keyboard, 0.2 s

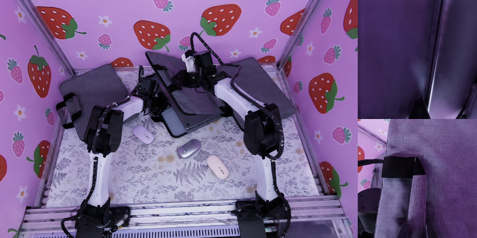R -25 723 605, -71 55 44, 70 62 36, 20. L -64 895 585, 57 74 36, 62 -67 41, 0. Camera 910, -1 87 49, 100 2 0

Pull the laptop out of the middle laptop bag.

R> d2 f1 w1 q1 x20 L> d5 w3
